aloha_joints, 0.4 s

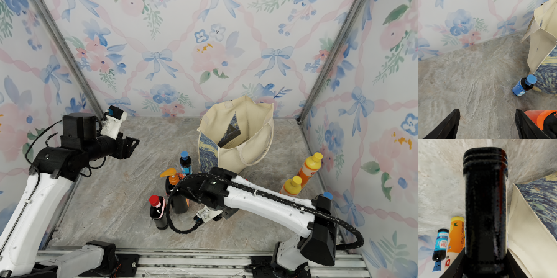R joints 65 89 82 -89 28 -58, 175 -119 188, 38 -28 -88, 79 59 16, 36. L joints -8 66 80 -50 10 8, 323 226 326, 75 -29 -59, -37 -93 -1, 65. Camera -112 -52 856, 64 1 -77, 1 -100 0
[-0.143, 1.148, 1.391, -0.872, 0.172, 0.140, 0.70, 1.143, 1.546, 1.438, -1.555, 0.491, -1.018, 0.39]

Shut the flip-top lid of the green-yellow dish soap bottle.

[-0.143, 1.148, 1.391, -0.872, 0.172, 0.141, 0.70, 1.224, 1.539, 1.357, -1.386, 0.650, -1.416, 0.00]
